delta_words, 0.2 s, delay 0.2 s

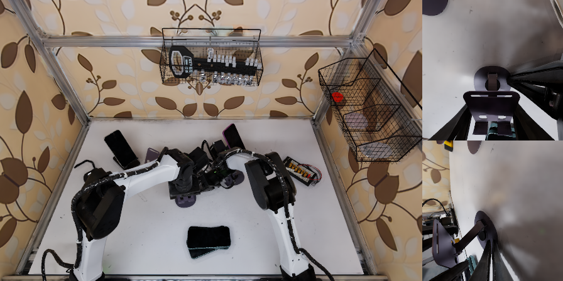R -66 871 455, -75 61 -26, 49 77 40, 0. L -101 830 421, -5 99 12, 98 3 21, 58. Camera 884, 0 78 63, 100 0 0

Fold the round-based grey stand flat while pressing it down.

R right 7 down 20 away 2 tipaway 1 cw 1 tipright 4 L down 19 near 5 tipaway 5 cw 1 tipleft 3 close 14
